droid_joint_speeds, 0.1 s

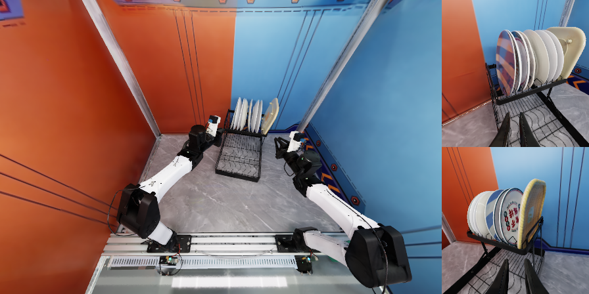R joints 6 70 40 33 -11 8, 403 -230 308, 96 29 5, 29 -95 -14, 20. L joints -25 93 74 11 12 0, 459 56 323, 80 -58 -15, -58 -81 2, 13. Camera -56 58 795, 65 0 -76, 0 -100 0

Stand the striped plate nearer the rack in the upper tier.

[0.00, 0.00, 0.00, 0.00, 0.00, 0.00, 0.80, 0.02, -0.15, -0.11, 0.01, 0.01, 0.00, 0.87]
